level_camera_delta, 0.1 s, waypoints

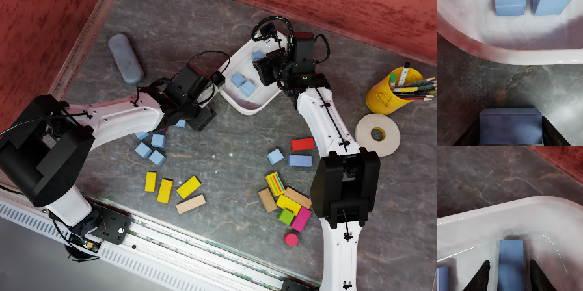R 136 756 426, -37 68 64, 87 1 49, 40. L -34 769 281, 34 89 30, 67 0 -74, 59. Camera 786, 1 97 22, 100 -1 0

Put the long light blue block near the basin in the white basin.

R500460510500501500499 L500470500500500501489
